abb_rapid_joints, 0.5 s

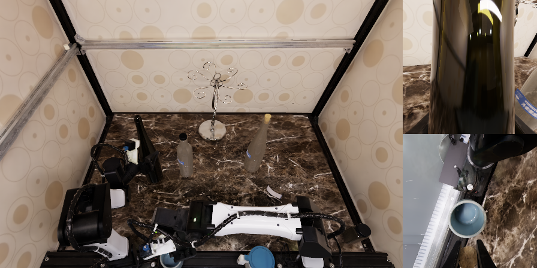R joints 84 111 98 -57 -9 -25, 23 143 152, -12 35 -93, 94 35 1, 20. L joints 9 89 22 57 39 -1, 386 273 156, 87 -47 -14, -45 -88 14, 69. Camera -127 54 899, 63 0 -77, 1 -100 0
T_ROB_R: MoveAbsJ [84.3,111.3,98.0,-57.2,-8.7,-24.8], vmax, fine, tool0;
T_ROB_R: g_MoveTo 19.8;
T_ROB_L: MoveAbsJ [8.6,89.5,22.2,57.1,38.7,-1.2], vmax, fine, tool0;
T_ROB_L: g_MoveTo 69.2;

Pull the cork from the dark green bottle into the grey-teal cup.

T_ROB_R: MoveAbsJ [85.1,113.8,100.0,-58.1,-8.6,-23.5], vmax, fine, tool0;
T_ROB_R: g_MoveTo 0.0;
T_ROB_L: MoveAbsJ [7.3,99.1,25.4,75.5,34.8,-0.2], vmax, fine, tool0;
T_ROB_L: g_MoveTo 29.2;
